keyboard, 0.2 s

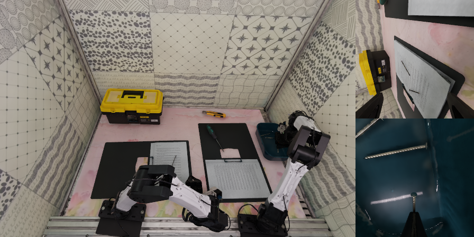R 609 866 569, 1 100 4, 97 0 -25, 2. L 86 818 313, -8 55 83, 10 84 -54, 88. Camera 902, 2 75 67, 100 -3 0

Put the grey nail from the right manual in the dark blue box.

R> z21 L> x1
